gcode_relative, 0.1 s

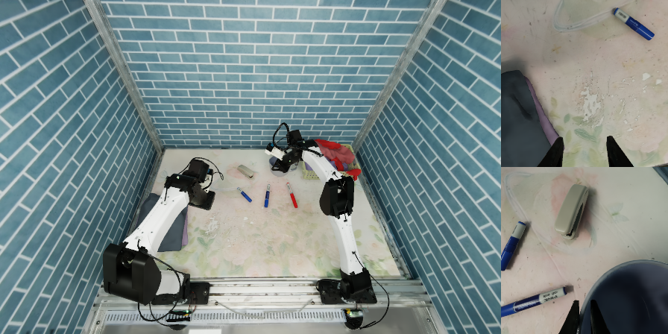R 528 -68 103, 19 54 -82, 88 -46 -10, 11. L 289 231 175, 31 -8 -95, -25 -97 0, 42. Camera -125 69 895, 64 -2 -77, -1 -100 2

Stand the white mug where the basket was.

T1 G91 G1 X1.8 Y1.1 Z-7.9 A0.1 B-0.4 C0.3 S0.0
T2 G91 G1 X0.0 Y0.0 Z0.0 A0.0 B0.0 C0.0 S43.1
